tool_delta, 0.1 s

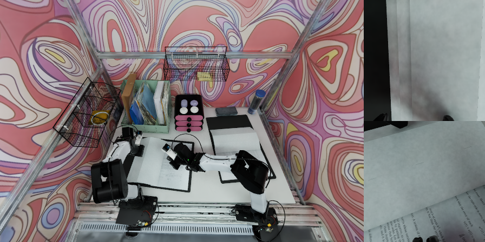R -94 821 388, -68 63 37, 48 1 88, 1. L -291 840 442, 0 94 33, 99 5 -15, 43. Camera 891, -2 77 63, 100 2 0

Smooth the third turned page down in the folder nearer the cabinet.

R517487527498500502499 L511492518506507500501
